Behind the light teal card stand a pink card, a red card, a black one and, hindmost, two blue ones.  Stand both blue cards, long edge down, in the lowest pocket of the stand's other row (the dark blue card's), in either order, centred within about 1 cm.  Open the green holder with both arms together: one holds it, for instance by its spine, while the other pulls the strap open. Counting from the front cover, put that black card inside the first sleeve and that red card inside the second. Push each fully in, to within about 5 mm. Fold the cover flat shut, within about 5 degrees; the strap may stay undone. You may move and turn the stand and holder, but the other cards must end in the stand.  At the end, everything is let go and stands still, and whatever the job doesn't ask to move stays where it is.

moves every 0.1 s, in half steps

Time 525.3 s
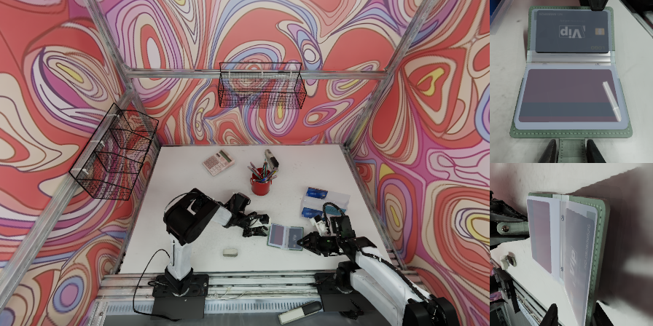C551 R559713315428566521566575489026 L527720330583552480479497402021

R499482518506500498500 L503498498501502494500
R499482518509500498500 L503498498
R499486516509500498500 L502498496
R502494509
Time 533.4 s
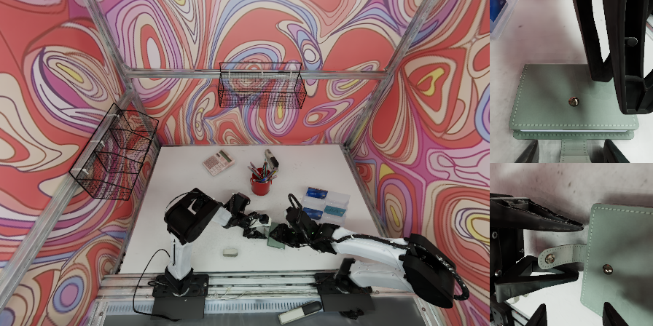C551 R533708322442578525578562489048 L528720330584550480478498402047

R542450495487500480528 L498502497
R551460494479498466515 L498502497
R560474486471498456500 L498502497
R562476485466498453500 L486496498498496504500
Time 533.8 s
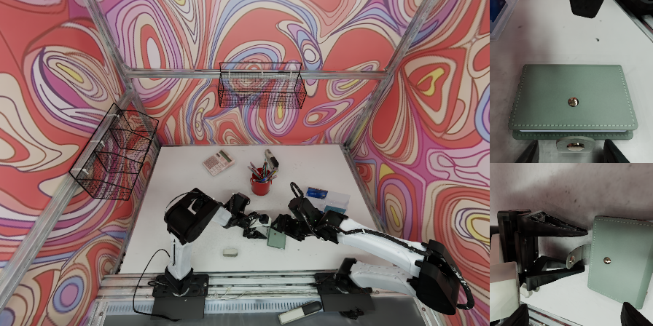C551 R536698325449583523582555485069 L528720330584550480478498402047

R565478482465498451500 L474490502501490507500
R572482479462498448500 L464482505503484510500
R578486473461498447500 L460474511504480512500
R568500470467498455500 L469478516505484509500
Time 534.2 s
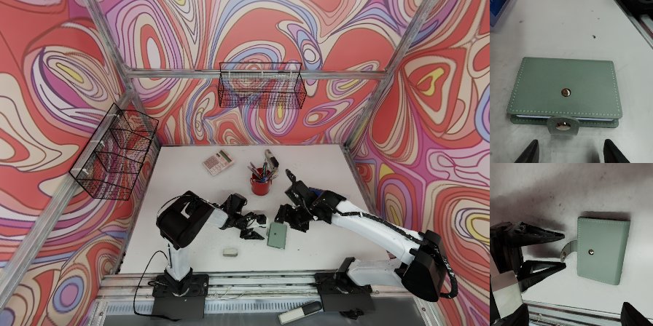C551 R540690328464592514590538478069 L524718329583552482482496402047

R555512467476496466500 L474478515504488515512
R546520464482496476500 L476478511503492520512
R536518472486496483500 L479472512506494521507
R528514478489498486500 L482466516509496518500
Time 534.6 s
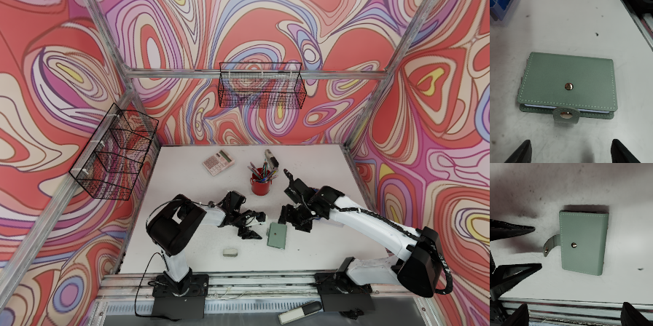C551 R544690326473596507593528477069 L522714330580558486486495401059

R526512482490498487500 L483474514508496517500
R522512486491498489500 L482482509506498518500
R514508489494498492500 L485482509507498515500
R508506494 L487478510508498514500
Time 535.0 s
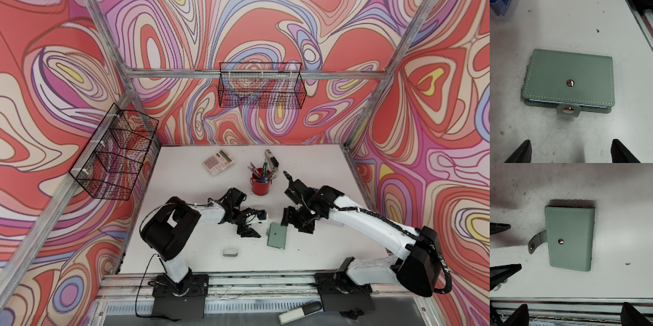C551 R547691324477597504595523477069 L520712330576563486487494401059

R503502498 L487474510510498513500
L489478511510498510500
L491484512509500505500
L495490509508500504500
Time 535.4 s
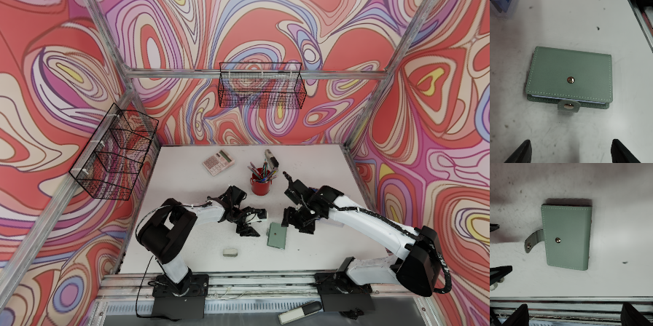C551 R547691324478598503595522477069 L519710331574566486488493401059

L496490511510500503500
L497488512510500503500
L498488514511500501500
L499488511510500500500
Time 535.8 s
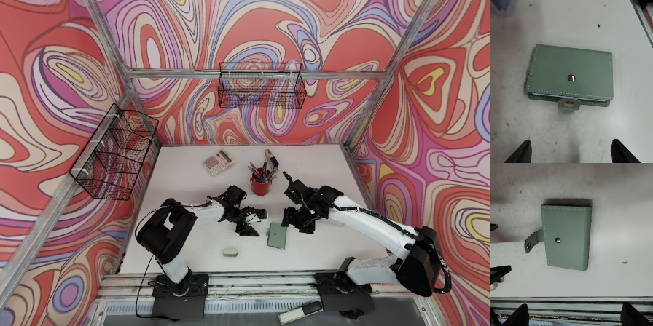C551 R548691324478598503595522477069 L518709331573567487487495401059

L501490507507500499500
L501494504
hold
hold
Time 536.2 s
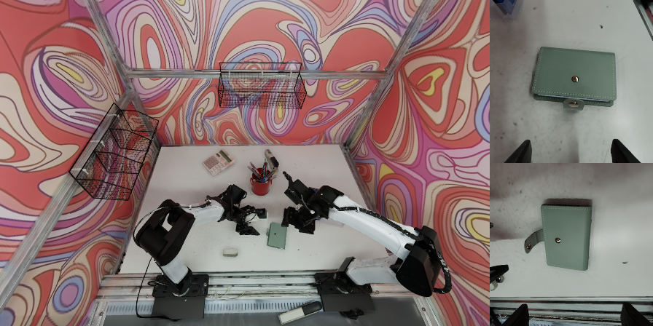C551 R548691324478598503595522477069 L518708332573568489487497401059

hold
hold
hold
hold
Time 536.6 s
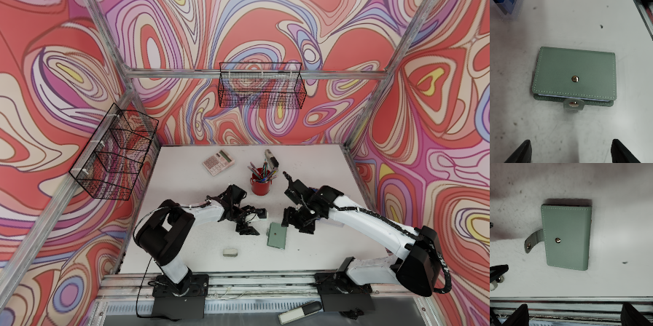C551 R548691324478598503595522477069 L518708332573568489487497401059

hold
hold
hold
hold
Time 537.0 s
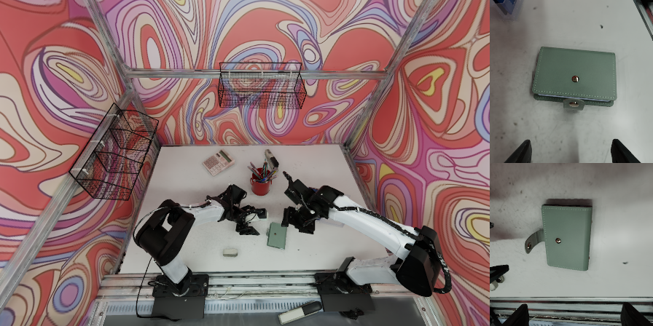C551 R547691324478598503595522477069 L518708332573568489487498401059

hold
hold
hold
hold
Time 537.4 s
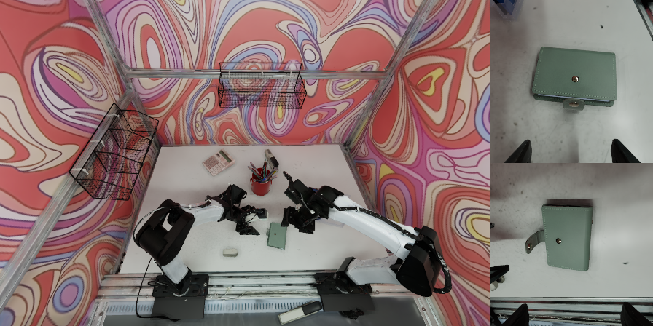C551 R547691324478598503595522477069 L518708332573568489487498401059

done
